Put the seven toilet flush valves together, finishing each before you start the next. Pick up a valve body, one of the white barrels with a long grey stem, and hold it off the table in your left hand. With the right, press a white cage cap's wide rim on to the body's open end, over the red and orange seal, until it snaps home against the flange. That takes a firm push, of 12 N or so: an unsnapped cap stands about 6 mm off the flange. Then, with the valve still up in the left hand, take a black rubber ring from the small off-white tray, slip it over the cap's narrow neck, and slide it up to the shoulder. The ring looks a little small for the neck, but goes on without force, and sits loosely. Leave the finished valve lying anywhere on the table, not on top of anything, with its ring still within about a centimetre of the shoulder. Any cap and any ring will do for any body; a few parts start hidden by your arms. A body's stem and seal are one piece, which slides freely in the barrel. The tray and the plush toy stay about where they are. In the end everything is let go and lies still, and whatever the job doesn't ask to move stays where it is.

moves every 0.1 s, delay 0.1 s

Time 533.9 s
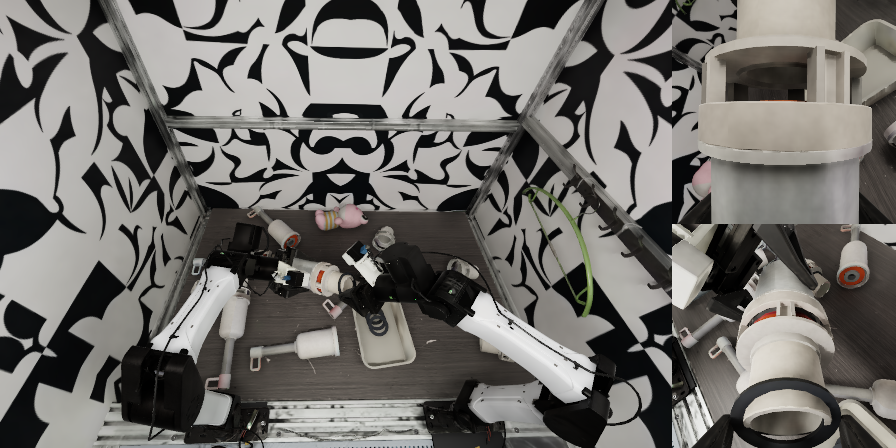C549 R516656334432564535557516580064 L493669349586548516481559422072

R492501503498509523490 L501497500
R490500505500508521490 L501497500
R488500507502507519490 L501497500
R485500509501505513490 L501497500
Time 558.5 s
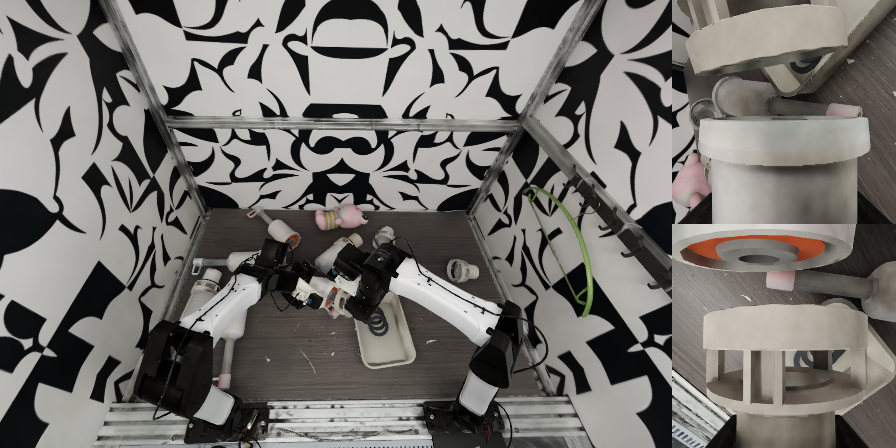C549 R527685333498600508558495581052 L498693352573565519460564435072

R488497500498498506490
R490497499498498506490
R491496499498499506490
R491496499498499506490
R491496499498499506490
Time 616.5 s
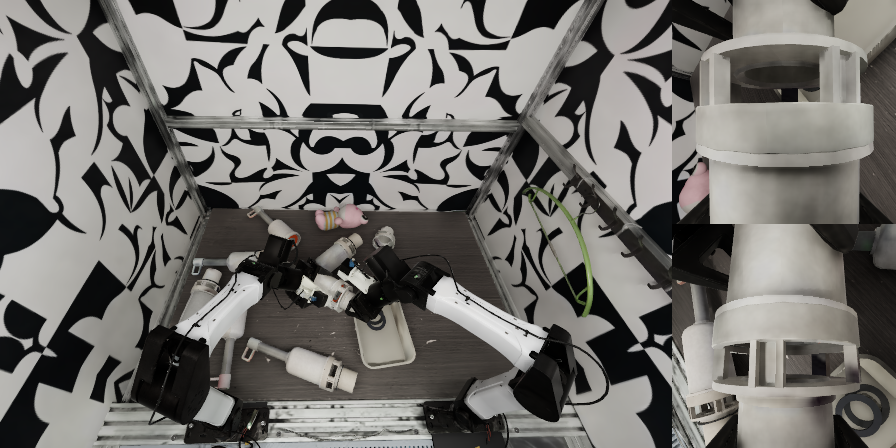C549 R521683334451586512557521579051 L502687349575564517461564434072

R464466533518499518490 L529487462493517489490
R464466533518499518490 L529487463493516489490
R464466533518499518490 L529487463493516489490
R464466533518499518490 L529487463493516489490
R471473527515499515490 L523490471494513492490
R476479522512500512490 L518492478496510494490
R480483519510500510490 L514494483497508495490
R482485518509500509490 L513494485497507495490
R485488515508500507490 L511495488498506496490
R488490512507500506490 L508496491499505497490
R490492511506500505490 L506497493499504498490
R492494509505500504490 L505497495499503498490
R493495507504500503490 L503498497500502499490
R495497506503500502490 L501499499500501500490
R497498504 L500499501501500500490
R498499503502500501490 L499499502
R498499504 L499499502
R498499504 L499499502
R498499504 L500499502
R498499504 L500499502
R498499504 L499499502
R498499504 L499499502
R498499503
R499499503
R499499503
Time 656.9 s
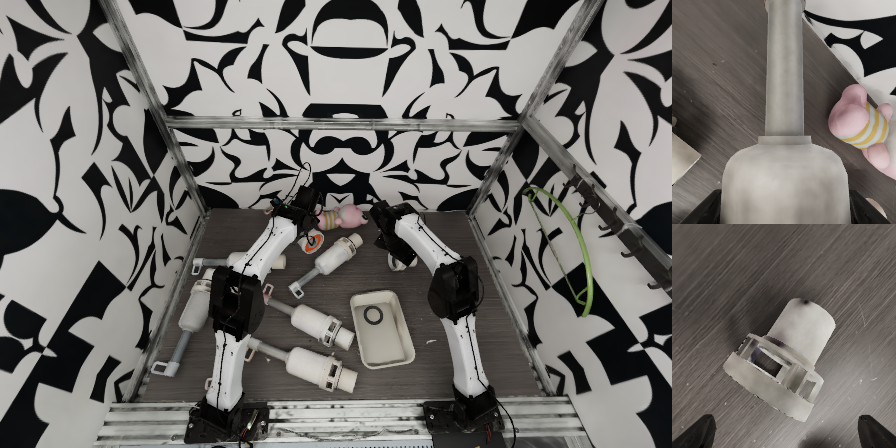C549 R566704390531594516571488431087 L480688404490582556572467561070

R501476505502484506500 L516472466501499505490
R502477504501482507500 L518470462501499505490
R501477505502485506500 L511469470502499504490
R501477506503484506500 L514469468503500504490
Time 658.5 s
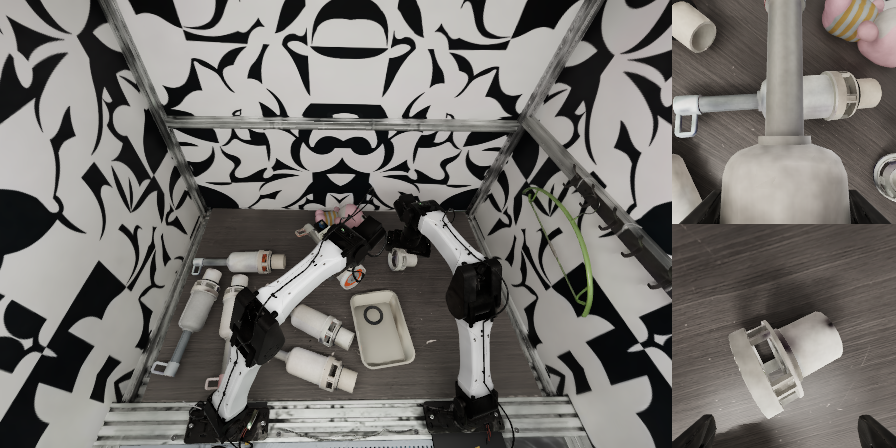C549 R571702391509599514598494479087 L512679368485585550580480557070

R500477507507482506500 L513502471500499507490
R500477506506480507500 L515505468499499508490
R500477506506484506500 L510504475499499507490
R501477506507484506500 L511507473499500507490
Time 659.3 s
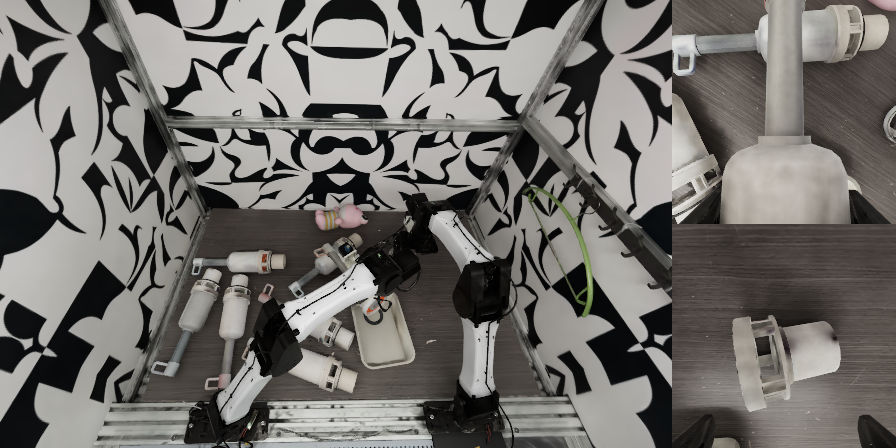C549 R574702391498599513600501506087 L527684351482586548582486555070

R499477506508482507500 L508515476500500508490
R500477506508480507500 L510519474499500508490
R500477506508484507500 L506516480500500508490
R500478506508483507500 L506520480500501508490
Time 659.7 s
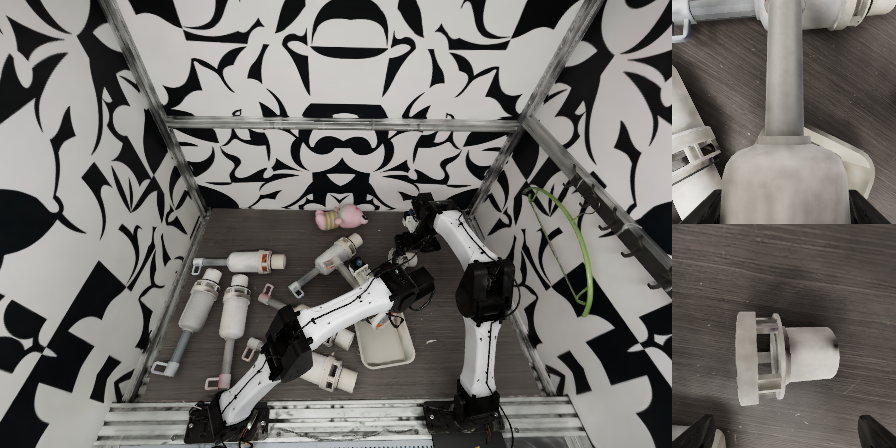C549 R575701391493599512598505520087 L533690343480586546583490555070

R499478505508482507500 L505523481500501507490
R500479505509480507500 L506529480499501508490
R499479505508484507500 L503527485499501508490
R499480505508482507500 L501533488499501508490
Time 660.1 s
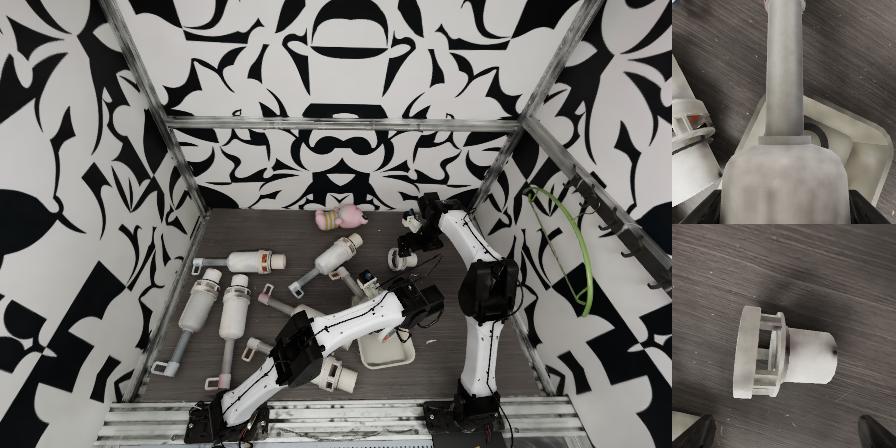C549 R576701392487599512594508534087 L537697338478586545584494553070

R500481505509480508500 L499536489499502507490
R500481505509480508500 L498533489499502506490
R501483505509477509500 L498533493499502506490
R501484505509474509500 L498533495499501504490
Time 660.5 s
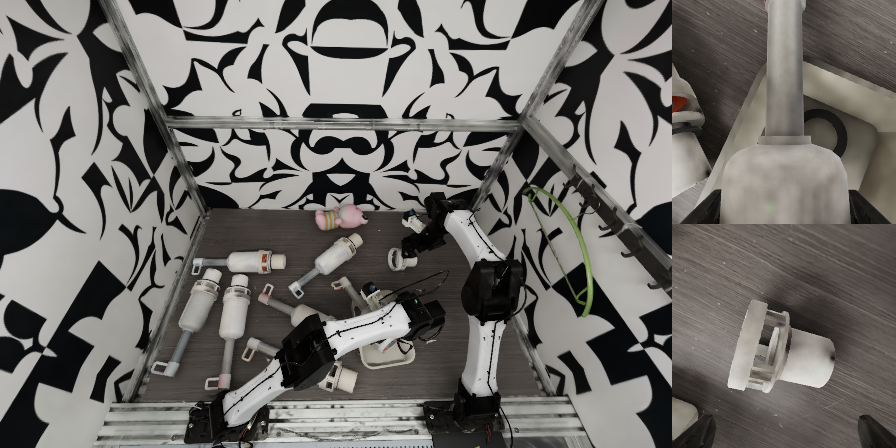C549 R578701392481598511587511548087 L538707335474586545585498552070

R501486505510471510500 L498531495498501503490
R501489505510469511500 L498533492497501503490
R500493505510469511500 L500528489495501502490
R499496504510468512500 L500524488494501502490
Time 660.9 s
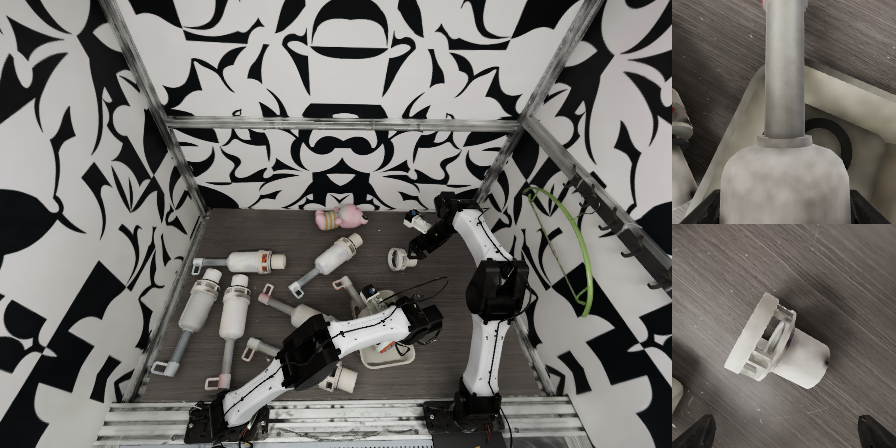C549 R580699392472595512573513567087 L538711337473583549586497552070

R498498503510468512500 L499521488494501502490
R498497504511468513500 L497519488494500502490
R498497504512469514500 L496518488494500503490
R497497503512470514500 L495517488493501503490
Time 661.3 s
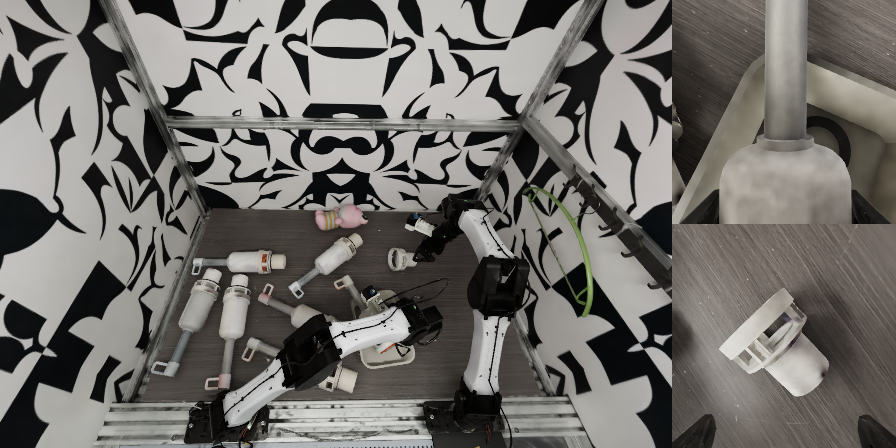C549 R582702393462592509551513585087 L539713337474583549586496552070

R496498501513470515500 L495516488493500503490
R495497501514471515500 L495515489493500503490
R495498501515472515500 L495515489493500503490
R495498502516472516500 L495515489493500503490
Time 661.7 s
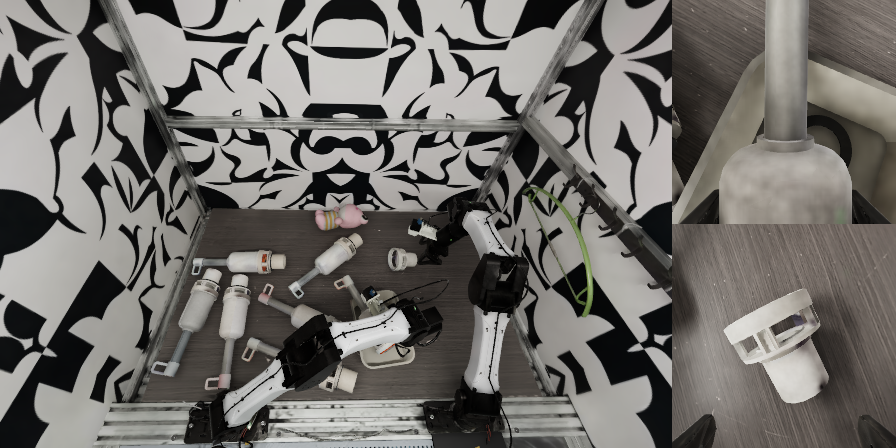C549 R583704393451587505526509596087 L539713337474583549586496551070

R494498503517474516500 L495514490494500503490
R493497502517476516500 L495514490494500503490
R493495501514481514500 L495514490494500503490
R492494501513483513500 L495514490494500503490
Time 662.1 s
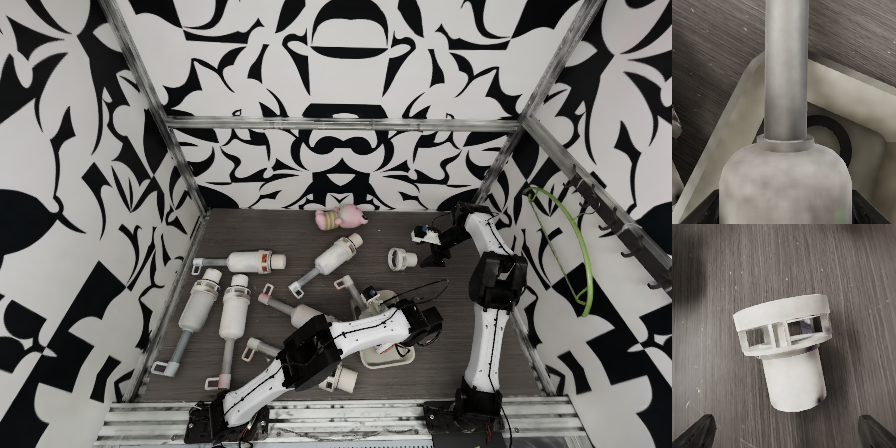C549 R584707394442581503502498600087 L539713337474583549586496551070

R492496501513485513500 L495514490494500503490
R492496502513486513500 L495514490494500503490
R493495501509490511500 L495514490494500503490
R494495501506494509500 L495514490494500503490
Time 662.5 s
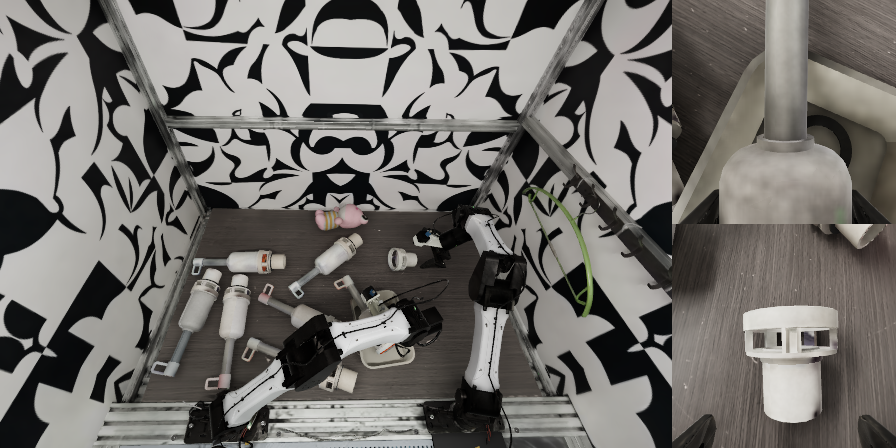C549 R583708394436577503489487598087 L539713337474583549586496551070

R495494500503497507500 L495514490494500503490
R496492500502498506500 L495514490494500503490
R496492500502499506500 L495514490494500503490
R496492500502499506500 L495514490494500503490
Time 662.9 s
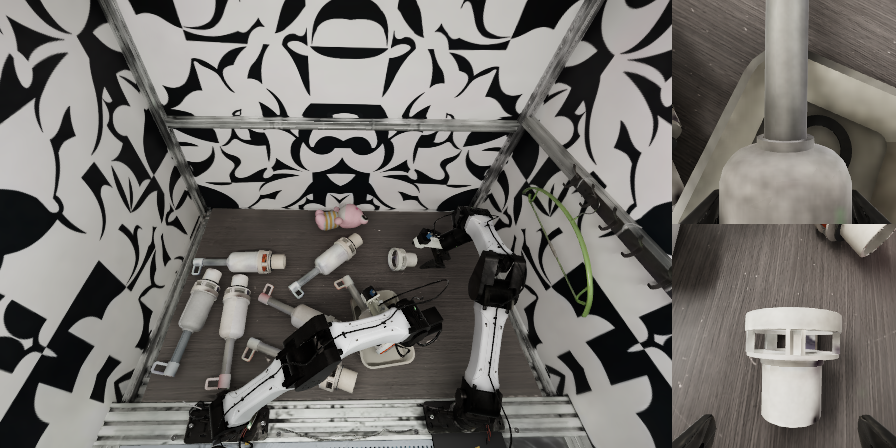C549 R582709394434575503485483598087 L539713337474583549586496551070

R497493500501500505500 L495514490493500503490
R498495500500500503500 L495514490494500503490
R499497500 L495514490494500503490
R499498500 L495514490494500503490
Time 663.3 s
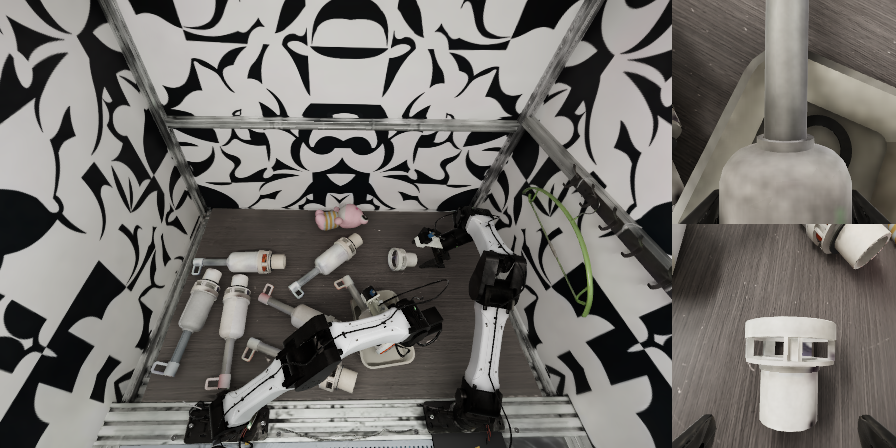C549 R581707394431572503485482597087 L539713337474583549586496551070

L495514490494500503490
L495514490494500503490
L495514490494500503490
R501501500500500500489 L495514490494500503514
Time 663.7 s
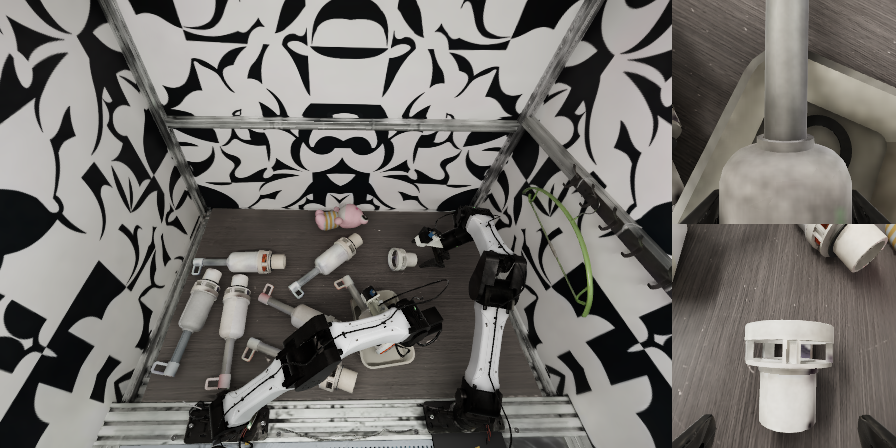C549 R581706394430572503486482597087 L539713337474583549586496551070

R501501500500500500489 L495514490494500503513
R500501501500500500494 L494513491494500503510
L497498500
L497494503
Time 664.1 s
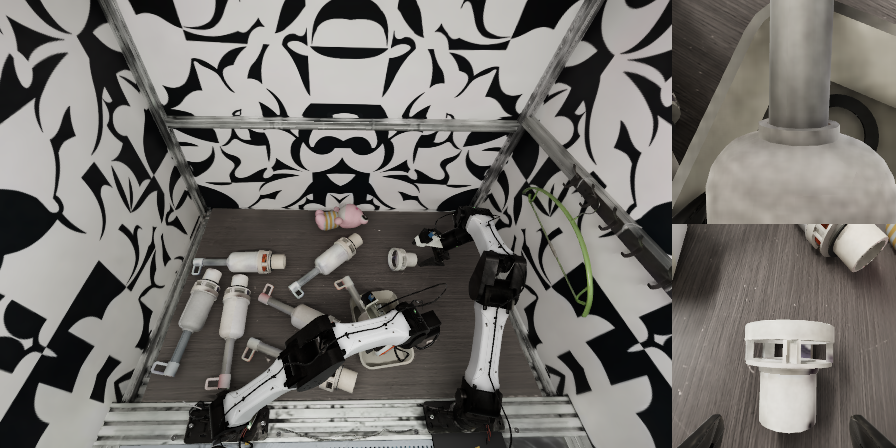C549 R581707394430572503486482597077 L538719333473587542585502552082

L497493504503501502500
R498507502500501503500 L499479501504501502500
R496515503499502506500 L501464499504501502500
R495519504499502508500 L501456498505501502500
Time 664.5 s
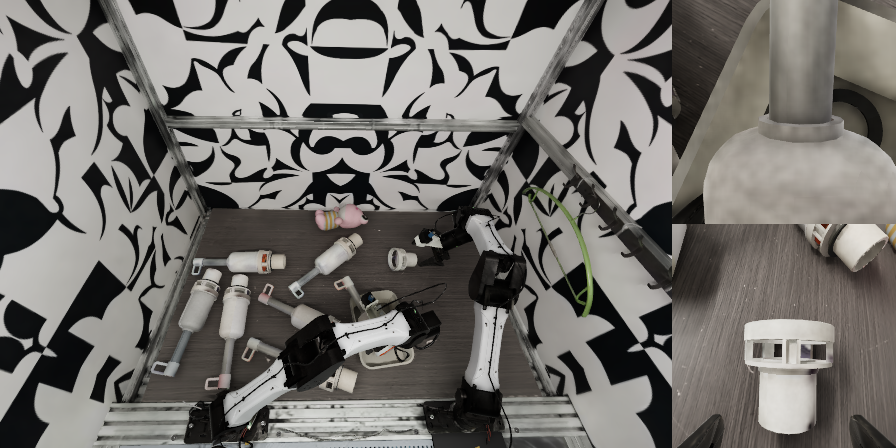C549 R581707394430571503486482597077 L538719332473588540585503552082

R492528504499502506500 L501446501504504502500
R488532505500501504500 L496441503503507503500
R487530506 L493451506500514504500
R487526507 L491463507497520506500
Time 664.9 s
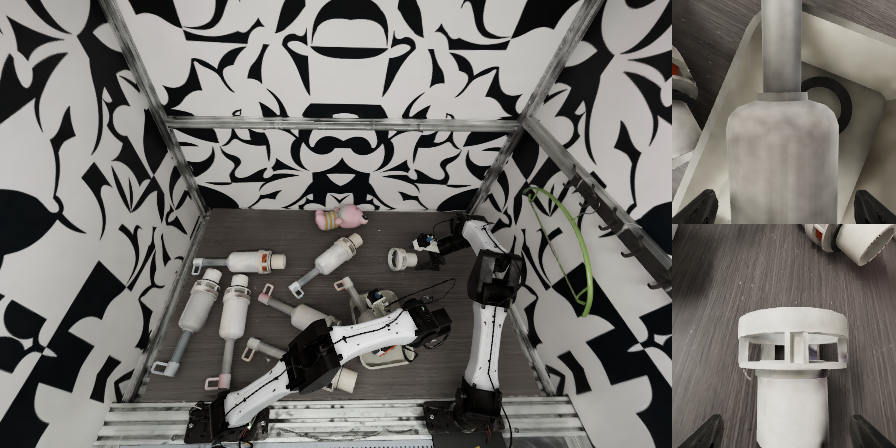C549 R580715394426567503488483598077 L542709329476589539587502549082

R488517506 L490471508496525506500
R489510504 L492466511496527503500
R492505502 L495461513498528499500
R494504501 L499457514499528496500
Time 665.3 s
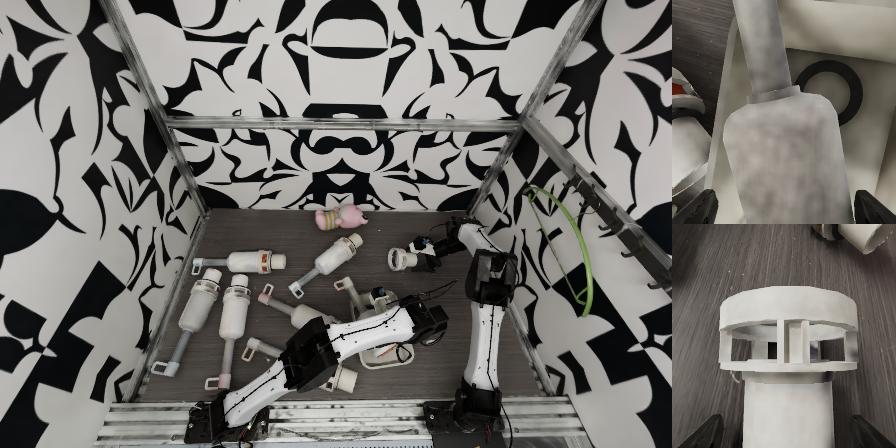C549 R578719396426567504489481598077 L540710328476592532595515528082

R494504499 L501457513500529495500
R494504499 L503459513500529495500
R494503499 L503461514501530495500
R495501500 L502462514502530495500
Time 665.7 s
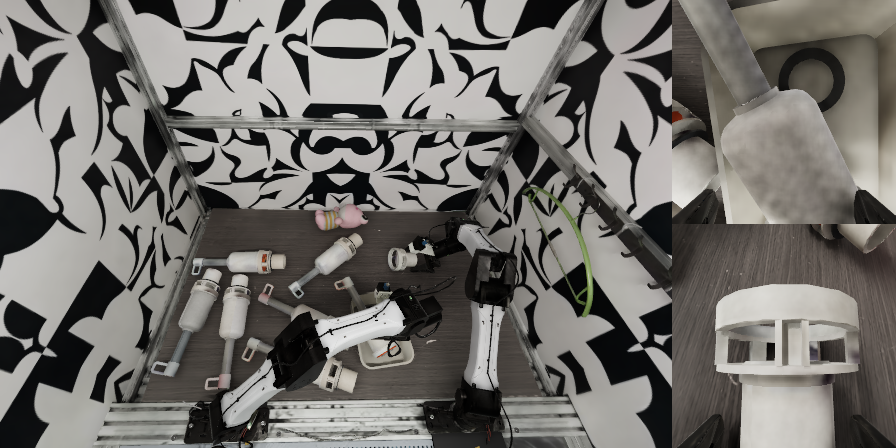C549 R578720396426567504489481598077 L540707328485595527599515501082

R498500500 L501462514502530495500
L502461514503530494500
L503460515504530494500
L502461514504530494500
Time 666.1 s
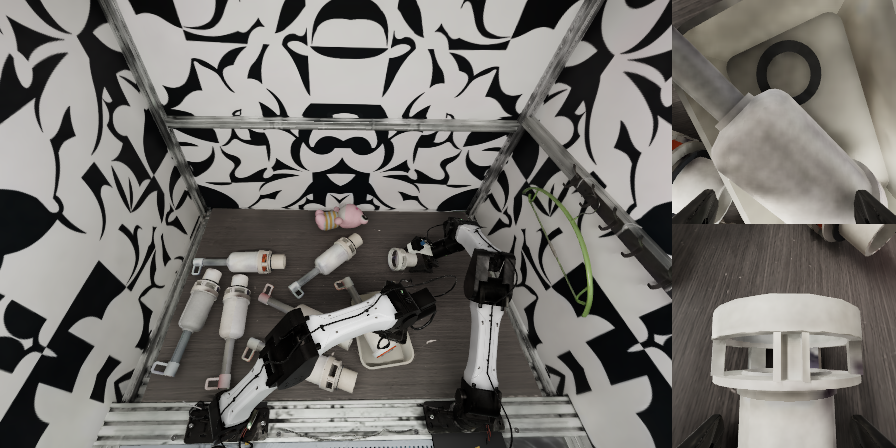C549 R576720396425566504489482598077 L540705328493597522595513472082

L502461514505530494500
L501461514505529494500
L501461514506529494500
L501461514506529494500
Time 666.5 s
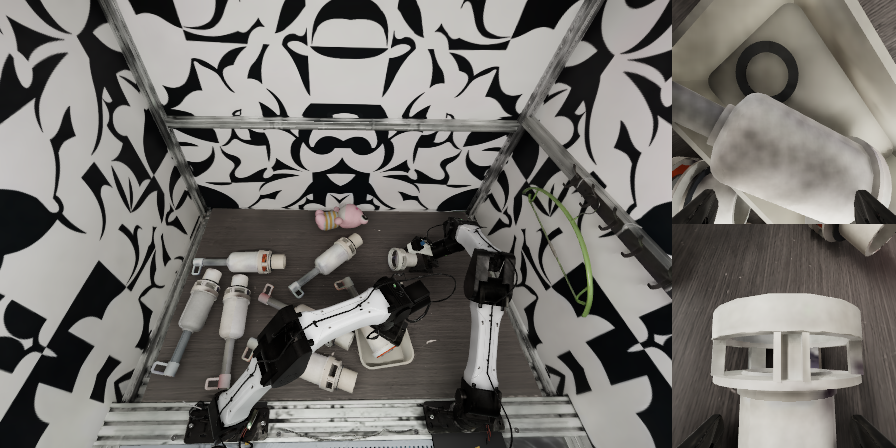C549 R576720396425566504489482598077 L540704328500599516584509446082

L501461514506530493500
L500461514506530493500
L500461514506530493500
L500461514507530493500
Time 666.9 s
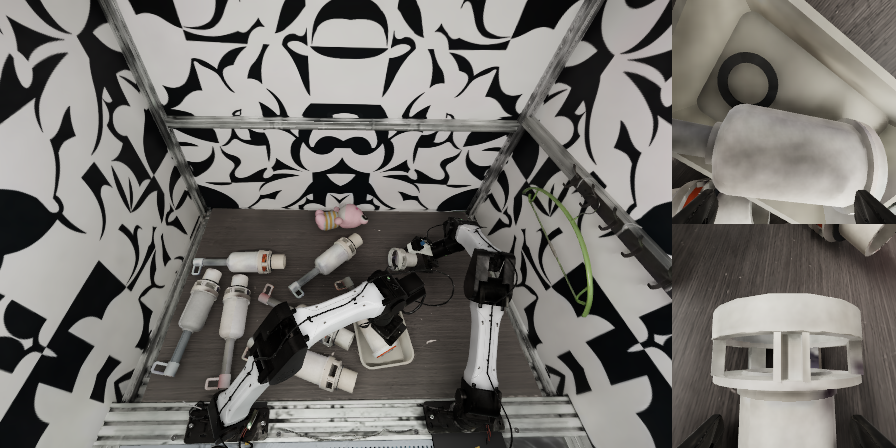C549 R576720396425566504489482598077 L540702328506599509566503425082

L501461514507530493500
L501461514507530493500
L502462514507530492500
L502468514507530493500
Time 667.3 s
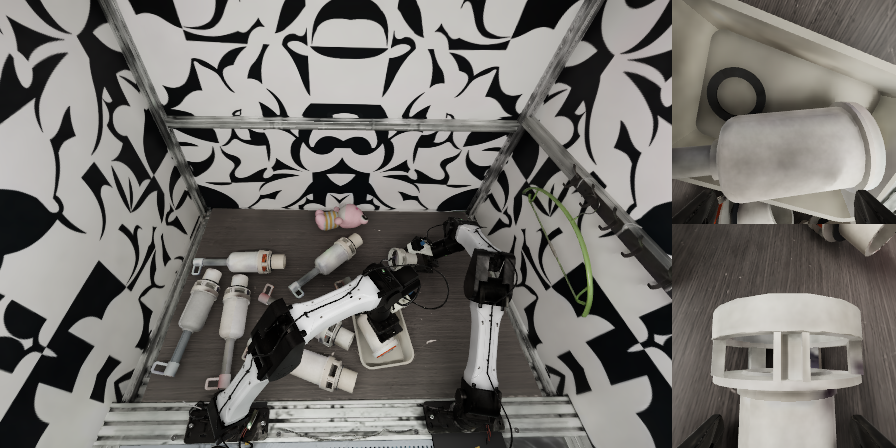C549 R576720396425566504489482598077 L540701329511599503543498410082

L501473512506530493500
L501476512506530493500
L501480511505530494500
L501483511505530494500
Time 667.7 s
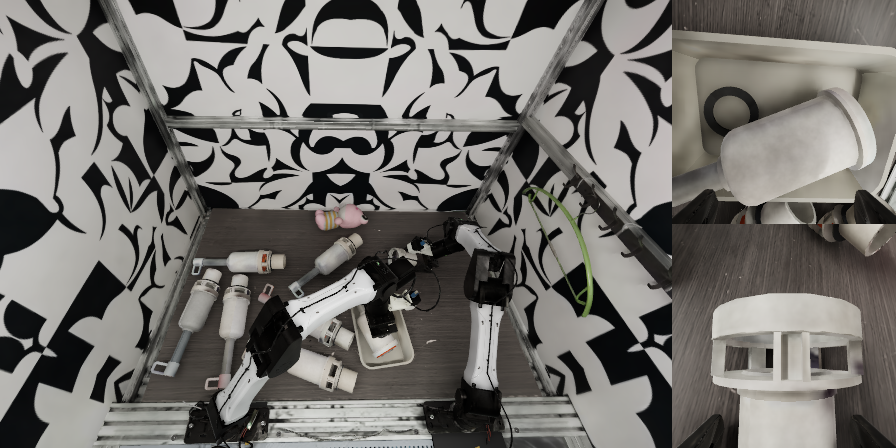C549 R576720396425566504489482598077 L540699329516599496516494402082

L502485510505530494500
L501487509504530494500
L501486509504530494500
L501486509504530493500
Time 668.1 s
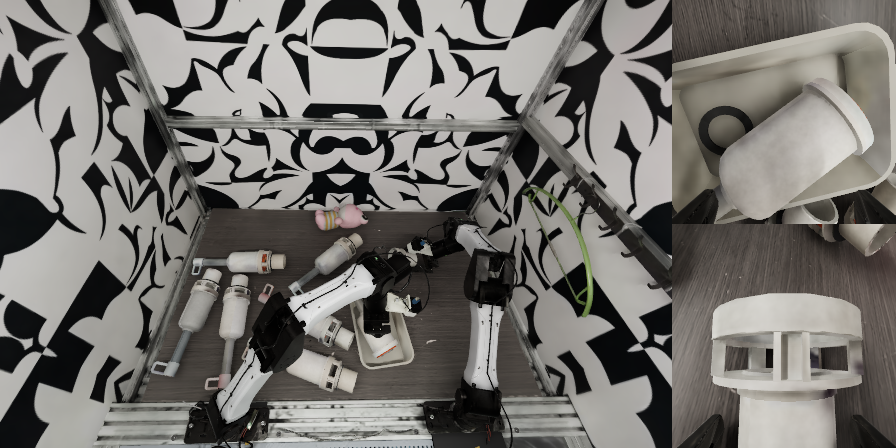C549 R576720396425566504489482598077 L540700329517598488488490401082

L500486508503530493500
L499487506503530493500
L499487506502530492500
L499487505502530492500
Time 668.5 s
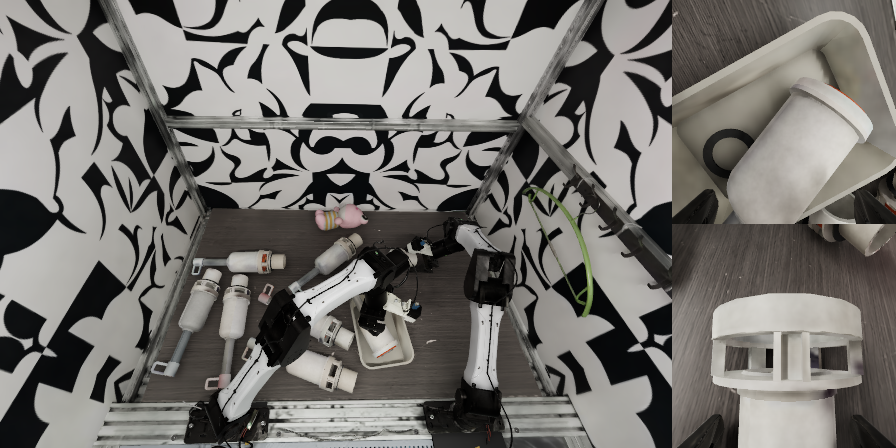C549 R576720396425566504489482598077 L541701330519596480461488408082

L499487505502530491500
L498488504501530491500
L496488503501529490500
L496488503500529490500
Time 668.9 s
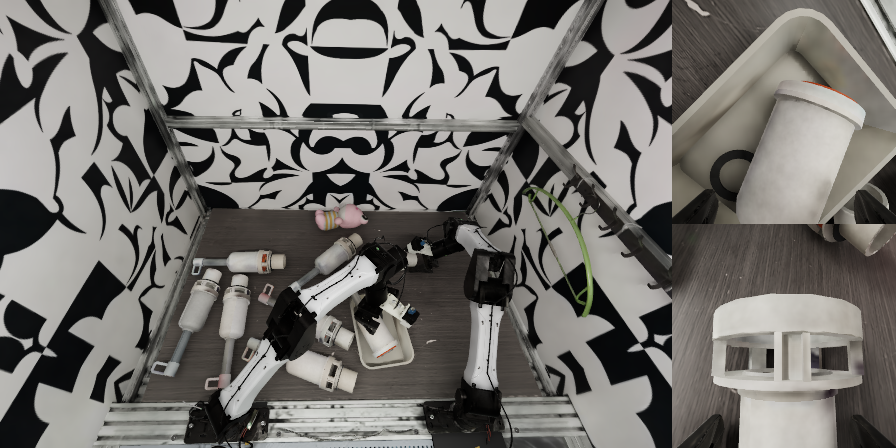C549 R576720396425566504489482598077 L542702330519594471437489423082

L496489502500528489500
L497490501500528489500
L495489499501520492500
L494486500502513494500
